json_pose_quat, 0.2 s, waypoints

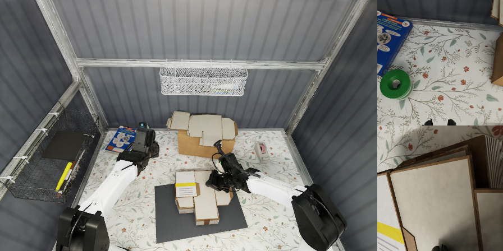R 329 -10 85, 24 58 -78, -11 -78 -61, 0. L 428 269 220, 75 13 -65, 16 -99 0, 11. Camera -84 62 902, 69 3 -72, 4 -100 0
{"right": {"position": [0.329, -0.010, 0.085], "rotation": [0.316, -0.939, 0.089, -0.099], "gripper": 0.000}, "left": {"position": [0.428, 0.269, 0.220], "rotation": [0.036, -0.906, -0.074, -0.415], "gripper": 0.011}}

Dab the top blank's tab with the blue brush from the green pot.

{"right": {"position": [0.327, -0.012, 0.078], "rotation": [0.306, -0.943, 0.095, -0.091]}, "left": {"position": [0.453, 0.289, 0.237], "rotation": [0.018, -0.893, -0.050, -0.448], "gripper": 0.000}}
